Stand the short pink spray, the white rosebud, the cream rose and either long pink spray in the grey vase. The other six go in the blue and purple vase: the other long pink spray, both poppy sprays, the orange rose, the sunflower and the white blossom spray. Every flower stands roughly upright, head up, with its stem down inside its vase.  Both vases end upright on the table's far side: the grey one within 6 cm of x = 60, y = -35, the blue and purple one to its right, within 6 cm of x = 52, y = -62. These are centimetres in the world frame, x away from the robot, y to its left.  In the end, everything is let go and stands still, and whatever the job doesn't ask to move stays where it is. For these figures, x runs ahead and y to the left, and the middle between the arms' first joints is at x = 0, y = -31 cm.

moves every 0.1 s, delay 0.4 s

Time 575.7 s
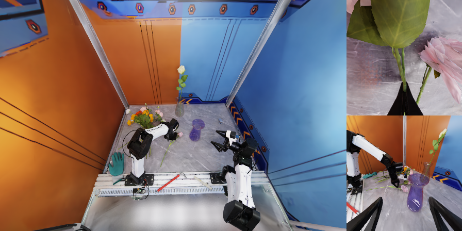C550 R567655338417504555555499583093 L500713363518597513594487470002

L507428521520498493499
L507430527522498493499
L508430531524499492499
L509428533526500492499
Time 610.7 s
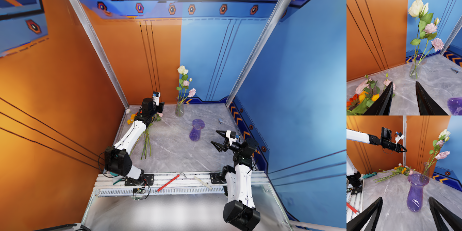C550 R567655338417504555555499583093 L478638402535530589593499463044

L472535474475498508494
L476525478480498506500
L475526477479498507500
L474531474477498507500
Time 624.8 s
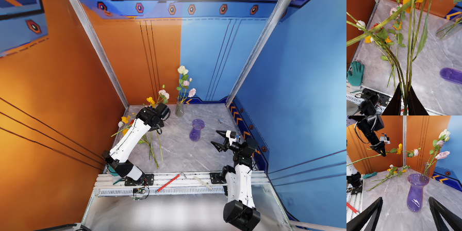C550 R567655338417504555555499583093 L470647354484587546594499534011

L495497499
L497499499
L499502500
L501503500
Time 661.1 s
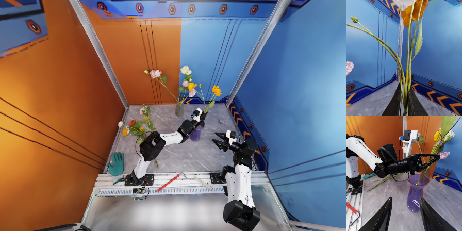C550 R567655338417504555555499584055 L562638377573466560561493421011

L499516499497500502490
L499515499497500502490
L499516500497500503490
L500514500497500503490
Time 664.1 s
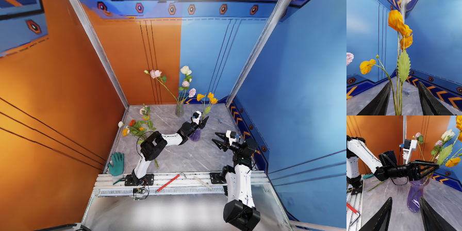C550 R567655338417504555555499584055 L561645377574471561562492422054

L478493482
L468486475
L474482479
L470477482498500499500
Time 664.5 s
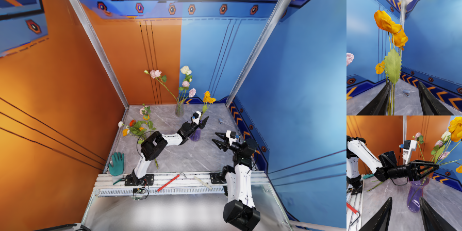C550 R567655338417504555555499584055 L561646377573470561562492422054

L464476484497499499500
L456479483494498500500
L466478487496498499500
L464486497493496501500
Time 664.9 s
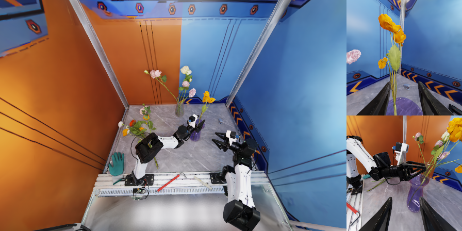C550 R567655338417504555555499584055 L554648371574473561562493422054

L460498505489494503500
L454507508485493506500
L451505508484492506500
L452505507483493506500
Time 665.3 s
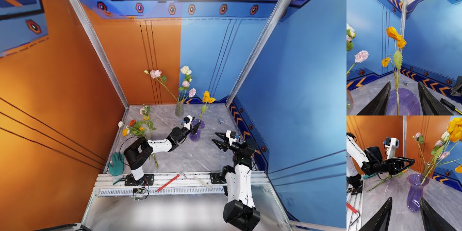C550 R567655338417504555555499584055 L544643365574476562562490422054

L454509506483493506500
L455515506481493508500
L455520505479494509500
L462518502481495508500
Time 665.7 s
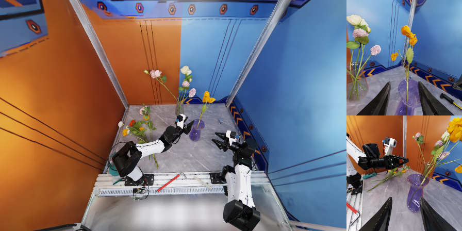C550 R567655338417504555555499584055 L531645367571487569568484428054

L462520500480495508500
L461521499478495508500
L469515499483496507500
L467510499482495506500
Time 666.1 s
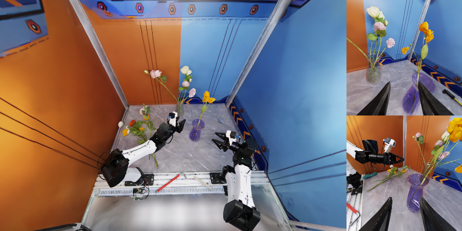C550 R567655338417504555555499584055 L516647370564503577575477438054

L467505498482495506500
L461503499479493506494
L459503498478493507494
L461507496477493508493
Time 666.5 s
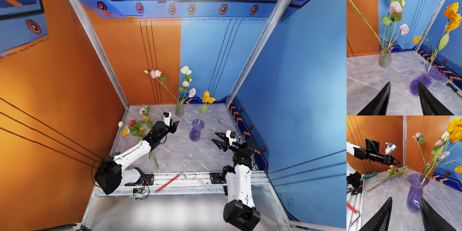C550 R567655338417504555555499584055 L505656371558524578581472449054

L462511494476493508500
L464516493474493509495
L464520493473493509500
L465520492473492509495
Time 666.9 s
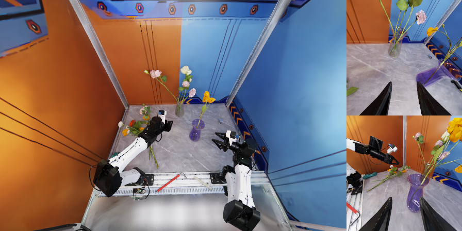C550 R567655338417504555555499584055 L494659373548544576587469462049

L465518491474492509500
L466516491474492509495
L466514491474492509500
L465514490474492509495
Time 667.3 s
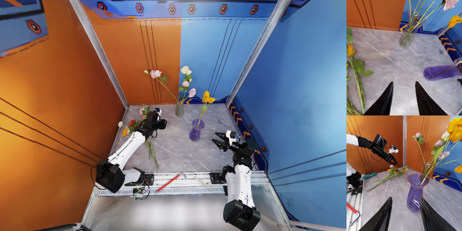C550 R567655338417504555555499584055 L483664374537564567593470478043

L465514488474492509500
L464514487474492510495
L464513487474492510500
L473507486482495508500
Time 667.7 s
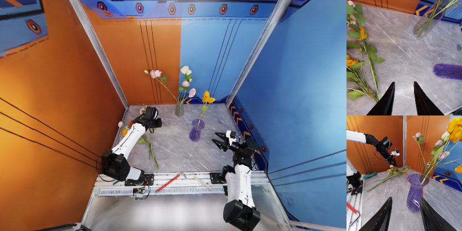C550 R567655338417504555555499584055 L473670375525582551597475494037

L474505485483495508500
L475503485484496507500
L475501490484495507500
L479500491488496506500
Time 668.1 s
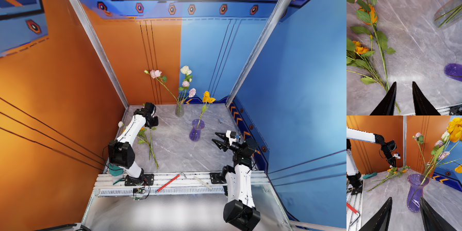C550 R567655338417504555555499584055 L464676376515594532598482508032

L482500488489497506493
L484497488490498505494
L484496490491497505500
L483497491491497505500
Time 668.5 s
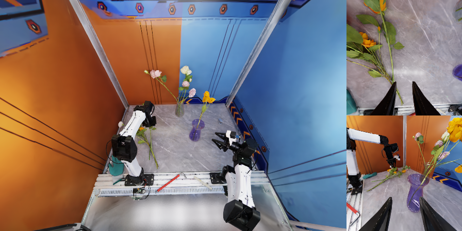C550 R567655338417504555555499584055 L458680376508598519598489515032

L484498490491497505500
L484497491491497504500
L485496491491497504500
L487494490493498503500
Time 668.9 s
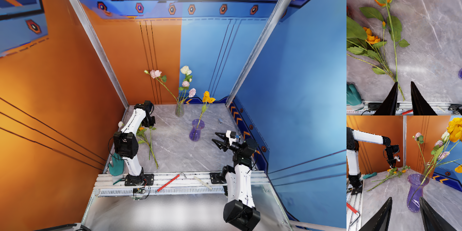C550 R567655338417504555555499584055 L456681375505599511598493518026

L490493490495499503500
L492492489496499502500
L493492490497499502500
L493492491497499502500
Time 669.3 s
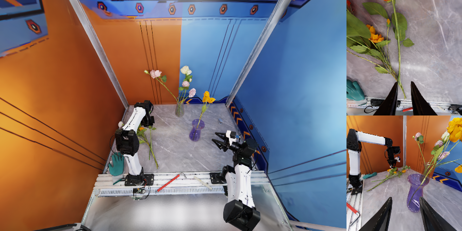C550 R567655338417504555555499584055 L453683376502600506598497520026

L493492491497499502500
L494492493
L496495494
L498497496
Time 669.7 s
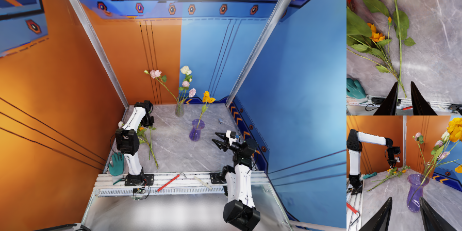C550 R567655338417504555555499584055 L452683375502600504598498521026

L499499497
hold
hold
hold
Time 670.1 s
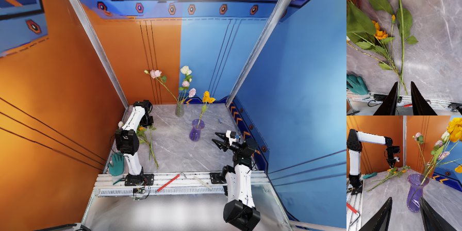C550 R567655338417504555555499584055 L451681374500600502598500522026

hold
L498506514502500500500
L495512527504500500500
L493517536504499501500
L492524542504499501500
L493527544504499501500
L494524541505500501500
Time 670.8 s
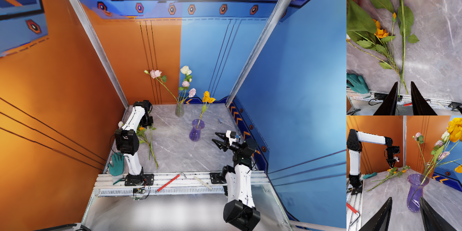C550 R567655338417504555555499584055 L450681374500600501598500522026

L495530534504500501500
L496535527504500500500
L497538522
L498533515
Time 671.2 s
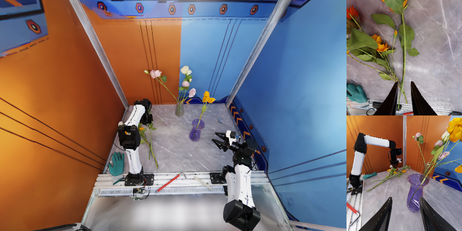C550 R567655338417504555555499584055 L447688385499600504597500524026

L500533510
L501531506
L501531504
L501529504
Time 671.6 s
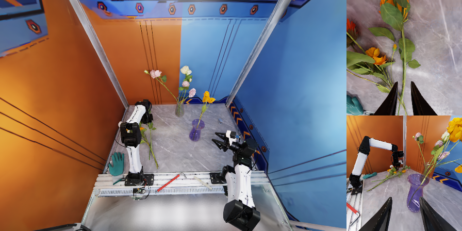C550 R567655338417504555555499584055 L446695392499600508597500524026

L501527504
L501525503
L501524501
L500524500
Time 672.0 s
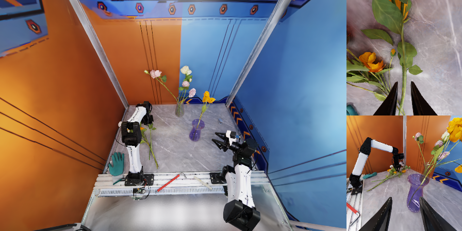C550 R567655338417504555555499584055 L445701393499600509597499524026

L500524500
L500522500
L500519499
L501517499
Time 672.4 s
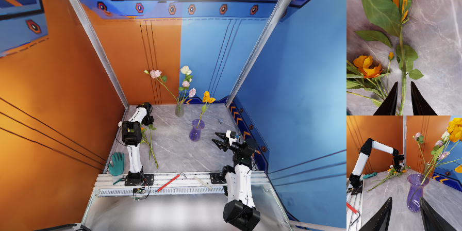C550 R567655338417504555555499584055 L445704394499600509597499524026

L501516498
L501515498
L501515497
L500513497
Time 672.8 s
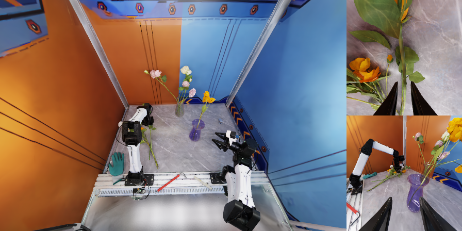C550 R567655338417504555555499584055 L445707395499600510597499524026

L500508498
L501502500
hold
L501499500500500500474
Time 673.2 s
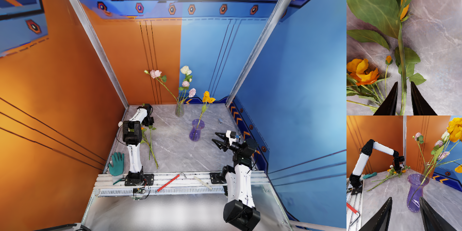C550 R567655338417504555555499584055 L445709395499600508597499524026

L501499499500500500474
L501499499500500500492
hold
hold
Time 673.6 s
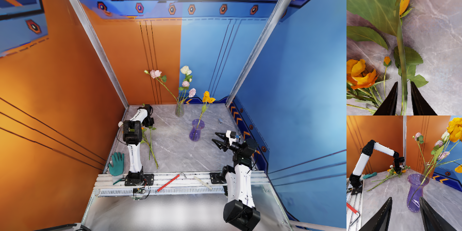C550 R567655338417504555555499584055 L445711394498600507597500524017

hold
hold
hold
hold
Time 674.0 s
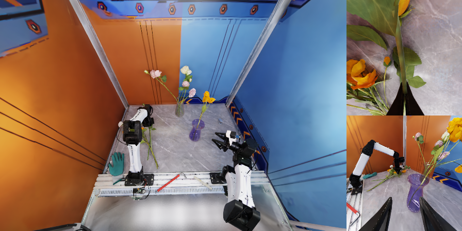C550 R567655338417504555555499584055 L445711394498600508597500524003

hold
L499489505503500501497
L498478510506500502497
L498464514509500502497
L497451518512500503497
L500433508514500503497
L503419494515500503497
L507415476515500503497
L511419463515500503497
L513434452513499503497
L513447447510498503497
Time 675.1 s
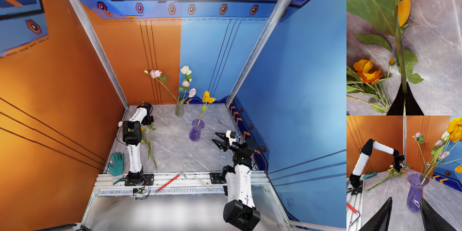C550 R567655338417504555555499584055 L445703396497599512597500524003

L514452448511499503497
L516452450513500503497
L519449454517505502497
L522446458520508502497
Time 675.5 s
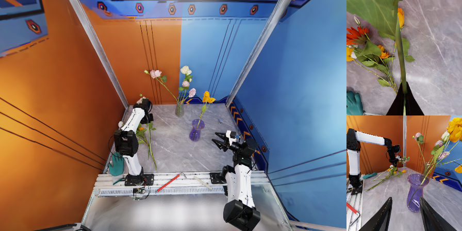C550 R567655338417504555555499584055 L449680383495597525598499522003

L522449467522511501497
L522453474522513501497
L522456480521514500497
L524456485522514500497
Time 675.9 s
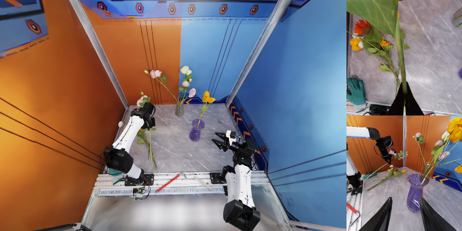C550 R567655338417504555555499584055 L457666366495593536599499516003

L528452489523515499497
L530447491525515497497
L533439495526515495497
L537430498527514492497
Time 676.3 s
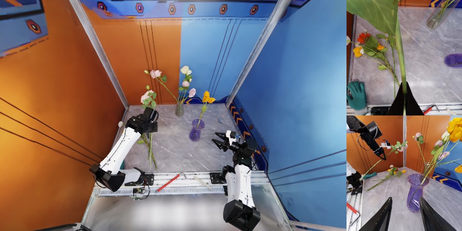C550 R567655338417504555555499584055 L466654355503585552600497498003

L541420503528513489497
L542416506528512487497
L543416510526510487497
L544419512524509486497
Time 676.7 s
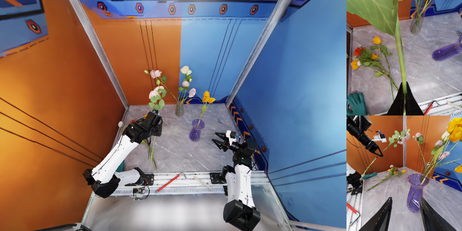C550 R567655338417504555555499584055 L477644348515576563598499478003

L545419512523509486497
L544418510522509485497
L530435508518506487497
L529434507518507486497
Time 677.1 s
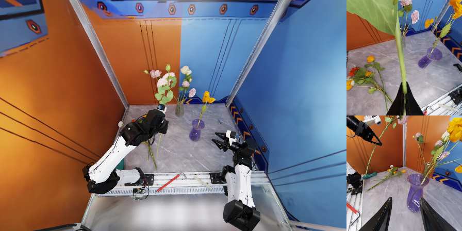C550 R567655338417504555555499584055 L491624348532560573593497462003

L531432505518508486497
L545422507521511484497
L536437504517509486497
L538441504517510487497
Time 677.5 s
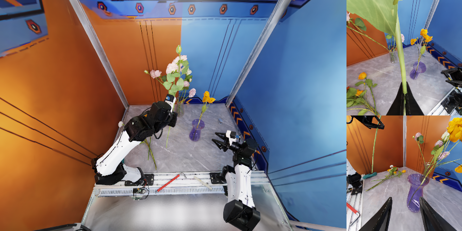C550 R567655338417504555555499584055 L504608351544546577588495453003

L538452506516511489497
L544452508517512487497
L546460509516513488497
L534464505513510489497
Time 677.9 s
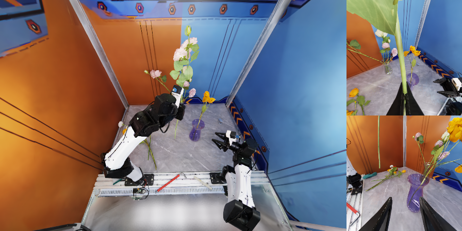C550 R567655338417504555555499584055 L516595354553532578583494445003

L533466505513511489497
L533468506514511489497
L537468507514512489497
L533470506513510489497
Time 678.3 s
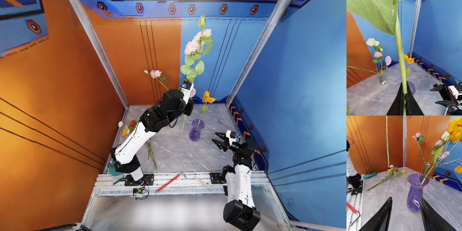C550 R567655338417504555555499584055 L528591358561524575578497437003

L529472506512509490497
L523470504512508490497
L519467503512507489497
L516467503511506489497
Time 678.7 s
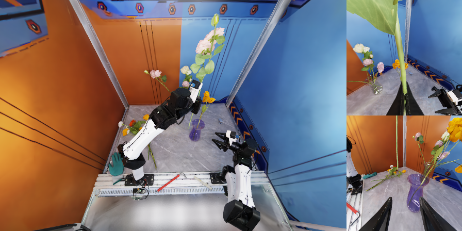C550 R567655338417504555555499584055 L540591361569519570572498430003

L512468503510505490497
L510468502510505490497
L507469502510504491497
L506471502509504491497
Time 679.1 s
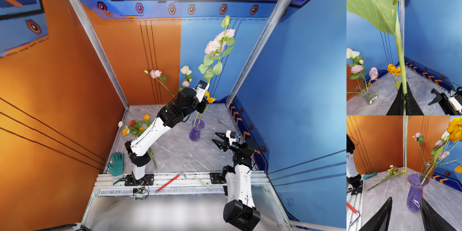C550 R567655338417504555555499584055 L548593363574516566567500425003

L506472503509503491497
L506472503508503491497
L504473502508503492497
L501472501508502492497
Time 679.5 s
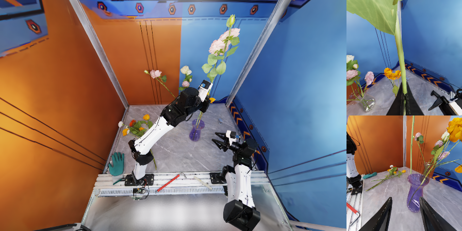C550 R567655338417504555555499584056 L552593364576513563564501423003

L498473500507502492497
L497472500507501492497
L497472500507501492497
L497473500507501492497
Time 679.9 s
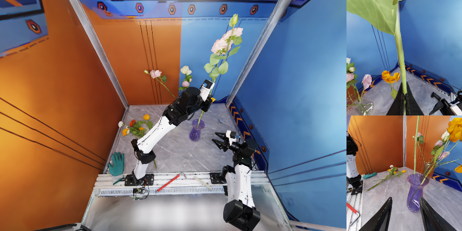C550 R567655338417504555555499584056 L555593365578512562562502422003

L497475500506501493497
L498482500504501495497
L499488499503500497497
L500497500
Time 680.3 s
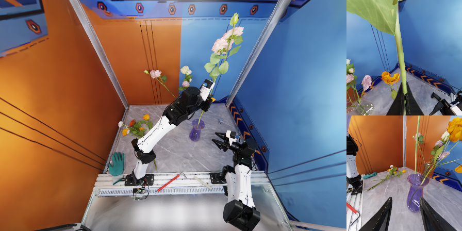C550 R567655338417504555555499584056 L555591365578510562562502421003

L502505501
L502506501
L502507501
L502507500
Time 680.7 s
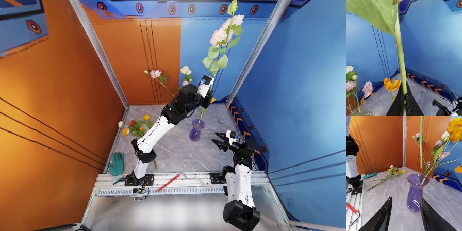C550 R567655338417504555555499584056 L554584365579501561561503421003

L501507501
L501506500
L500502499
L499498498
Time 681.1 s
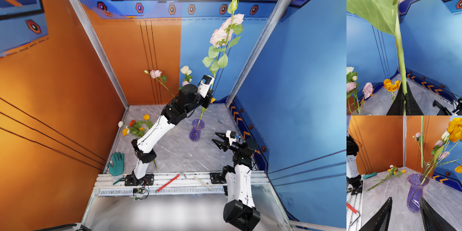C550 R567655338417504555555499584056 L554584365579501561561503421003

L498497498
L498497498
L498497498
L498497498
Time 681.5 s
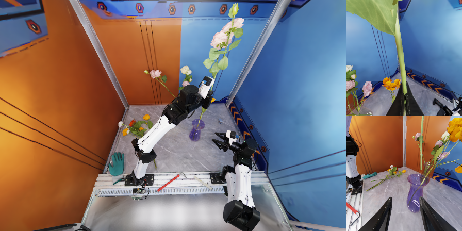C550 R567655338417504555555499584056 L555586366579503561561503421003

L498497498
L498497499
L498497499
L498496499
L505509501499500502497
L512521503498500505497
L518533506497500508497
L524544509496499511497
L527556511495499512497
L528565513495499513497
L521554512496499511497
L511542508499499506497
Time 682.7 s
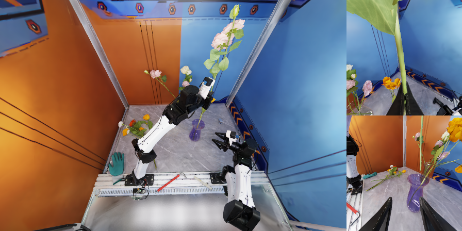C550 R567655338417504555555499584056 L556588366579505562561504421003

L504532506
L502533504502500500497
L500526503504500498497
L499515501506500495497
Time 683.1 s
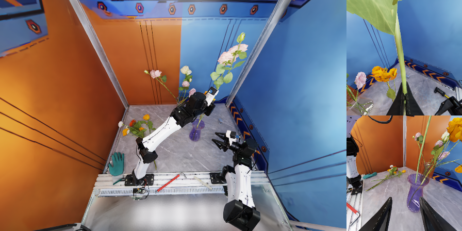C550 R567655338417504555555499584056 L562607368577520561561507421003

L497509500507500494497
L498510500507500494497
L498511502507500494497
L499513502506500495497
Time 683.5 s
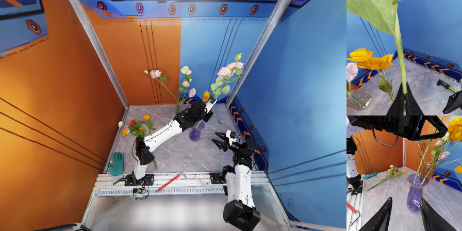C550 R567655338417504555555499584056 L564626370575528560560510421003

L499504501505500495497
L499500501505500495497
L498497501505499495497
L497501501504499496497
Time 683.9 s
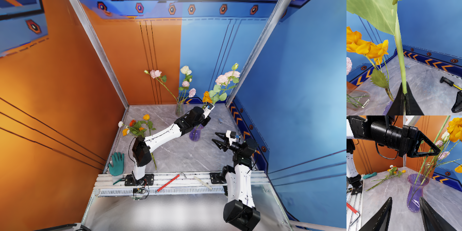C550 R567655338417504555555499584056 L563637370575528560559512420003

L497502500504499497497
L497500500504500497497
L497498500503500496497
L497496500503500496497
